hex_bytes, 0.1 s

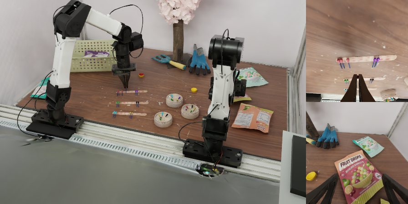R 318 739 1238, 32 32 89, 95 -7 -32, 92. L -122 781 1298, 6 99 -12, 100 -6 4, 5. Camera 828, 0 56 83, 100 0 0

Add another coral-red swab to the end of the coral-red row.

8008008008008008000008018027FC800800800F8F
